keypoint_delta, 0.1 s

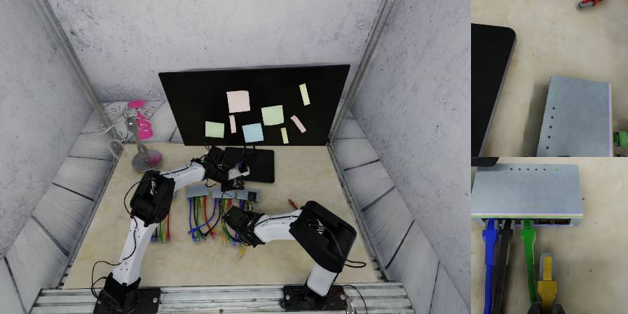R 56 841 435, 11 70 71, 99 -1 -15, 6. L 22 821 570, 78 63 2, 4 -1 -100, 14. Camera 877, 0 74 67, 100 1 0

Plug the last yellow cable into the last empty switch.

R500506512504497503494497505 L500500500500500496500500505
